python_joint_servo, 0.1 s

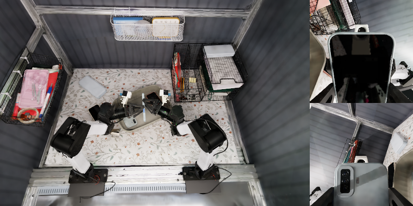R joints 30 104 36 78 -32 77, 342 -5 208, 47 87 14, 32 -2 -95, 74. L joints -25 101 37 69 54 -74, 310 13 196, 19 -98 6, -33 -1 94, 74. Camera -117 -31 992, 50 -3 -87, -3 -100 2
right.servo_j([0.520, 1.814, 0.627, 1.358, -0.554, 1.348])
right.gripper.move(0.074)
left.servo_j([-0.439, 1.765, 0.638, 1.209, 0.946, -1.289])
left.gripper.move(0.074)

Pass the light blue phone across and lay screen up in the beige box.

right.servo_j([0.517, 1.811, 0.623, 1.363, -0.556, 1.349])
right.gripper.move(0.089)
left.servo_j([-0.406, 1.737, 0.611, 1.192, 0.974, -1.282])
left.gripper.move(0.033)
